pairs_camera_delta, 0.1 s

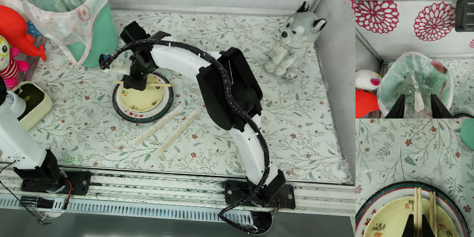R -169 -115 765, -55 32 77, 7 -90 42, 8. L -358 -408 546, 10 -47 87, 99 10 -6, 36. Camera 717, -1 -43 -90

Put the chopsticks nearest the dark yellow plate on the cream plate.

R: position x=-1 y=+8 z=+20 rotation rx=-0.2 ry=+0.4 rz=+0.0 grip=-8 | L: position x=+0 y=+11 z=-12 rotation rx=+0.3 ry=+0.1 rz=+0.1 grip=-1
